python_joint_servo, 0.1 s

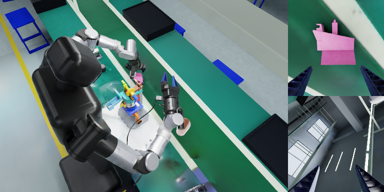R joints -36 -38 29 -79 -158 34 19, 532 -40 358, 52 85 9, -68 35 64, 66. L joints -70 50 -78 -64 -104 -58 7, 500 279 93, 16 5 -99, -72 69 -8, 90. Camera 26 -536 1228, 29 45 -84, 83 -55 0
right.servo_j([-0.621, -0.671, 0.508, -1.381, -2.750, 0.586, 0.330])
right.gripper.move(0.066)
left.servo_j([-1.226, 0.881, -1.361, -1.113, -1.817, -1.017, 0.129])
left.gripper.move(0.090)

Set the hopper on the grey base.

right.servo_j([-0.619, -0.671, 0.505, -1.382, -2.740, 0.585, 0.337])
right.gripper.move(0.067)
left.servo_j([-1.217, 0.860, -1.362, -1.074, -1.816, -1.004, 0.149])
left.gripper.move(0.091)
